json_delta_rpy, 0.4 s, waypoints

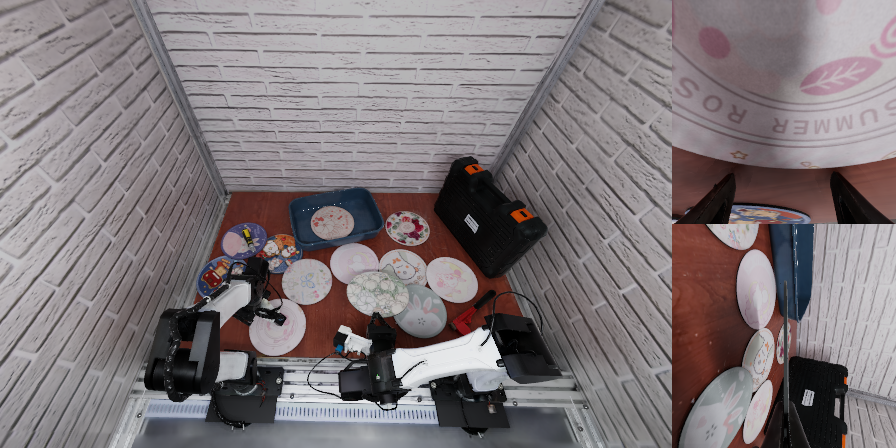R 136 -50 160, 94 1 -34, 34 1 94, 2. L 209 339 15, 14 26 -95, -91 41 -3, 70. Camera -127 59 886, 63 1 -78, 2 -100 1

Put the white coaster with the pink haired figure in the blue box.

{"right": {"position": {"x": 30.6, "y": 24.0, "z": 7.6}, "rotation": {"roll": 3.9, "pitch": -0.6, "yaw": 5.4}, "grip": 0.00}, "left": {"position": {"x": -25.0, "y": -15.9, "z": -6.3}, "rotation": {"roll": -0.6, "pitch": 1.4, "yaw": 0.4}}}
